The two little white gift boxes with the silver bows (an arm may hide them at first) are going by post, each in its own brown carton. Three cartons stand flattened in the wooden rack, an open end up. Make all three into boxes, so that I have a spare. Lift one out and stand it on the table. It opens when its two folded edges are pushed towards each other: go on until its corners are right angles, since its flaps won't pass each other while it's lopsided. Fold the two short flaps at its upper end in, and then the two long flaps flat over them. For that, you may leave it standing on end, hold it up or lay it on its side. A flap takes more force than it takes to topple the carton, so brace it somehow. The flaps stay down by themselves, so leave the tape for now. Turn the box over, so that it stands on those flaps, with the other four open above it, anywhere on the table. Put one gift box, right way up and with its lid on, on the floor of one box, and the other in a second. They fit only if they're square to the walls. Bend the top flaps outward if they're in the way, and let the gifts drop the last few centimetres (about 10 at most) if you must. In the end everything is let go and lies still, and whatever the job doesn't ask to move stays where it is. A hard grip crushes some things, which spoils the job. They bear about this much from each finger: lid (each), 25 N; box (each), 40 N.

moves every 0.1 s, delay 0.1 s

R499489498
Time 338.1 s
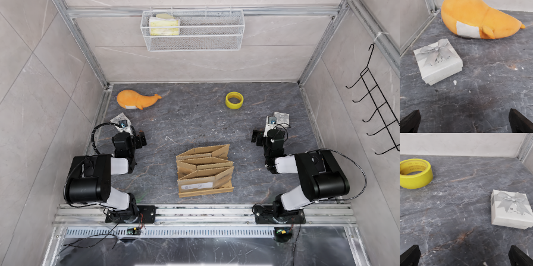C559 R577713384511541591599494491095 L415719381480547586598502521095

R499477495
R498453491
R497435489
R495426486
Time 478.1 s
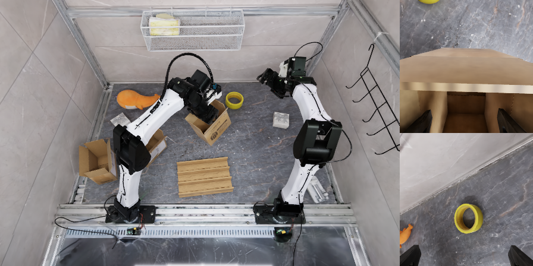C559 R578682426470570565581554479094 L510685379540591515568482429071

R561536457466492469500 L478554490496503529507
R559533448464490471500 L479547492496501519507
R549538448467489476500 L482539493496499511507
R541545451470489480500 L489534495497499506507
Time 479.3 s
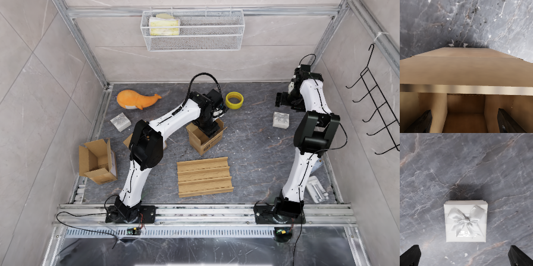C559 R605706408505598520597500476094 L507710378514598512567500426070

R500501497 L495507495498499502492
R500501497 L493507492497499503492
R500501498 L492506492497499503492
R500499498 L494502494498499502492
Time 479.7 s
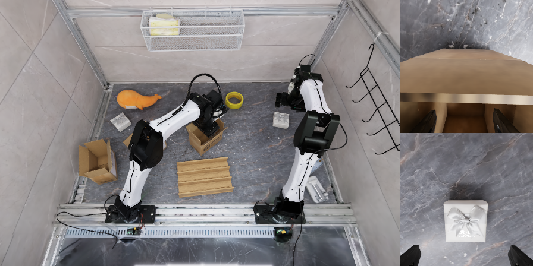C559 R605706408505598520597500478094 L507713378513598512567500426059

L495490495499499501492
L495480495499500501492
L493463494499500500493
L493447494
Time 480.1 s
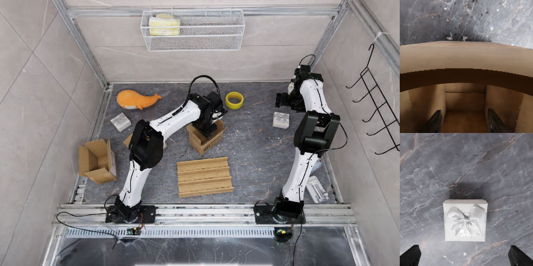C559 R605707408505598519597500478094 L505711376511599509567499426047

L493441493
L490442489
L489454488
L489467487498500502500
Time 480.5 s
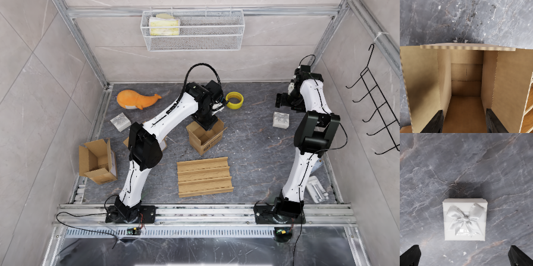C559 R605707407505598519597500477094 L506695377514598513567500426046

L490484489497500503500
L493494492497500503500
L495498495497500502500
L498499497
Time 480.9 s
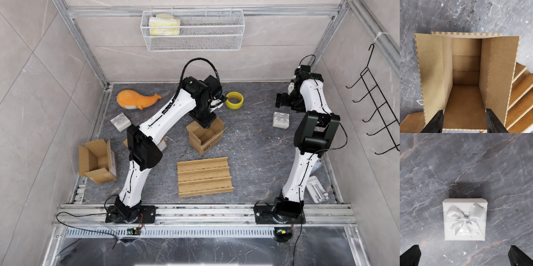C559 R605707407505598519597500477094 L503689374513599511567500426046

hold
hold
hold
L501502501
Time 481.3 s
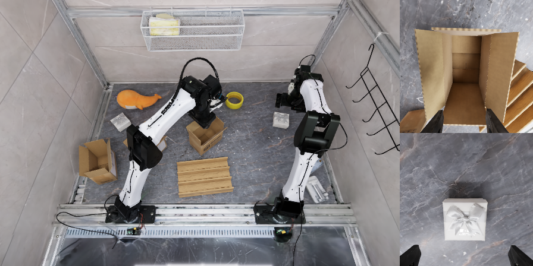C559 R605707407505598519597500477094 L503688374513599511567500426046

L501504501
L501505501
L501505500
L500503500
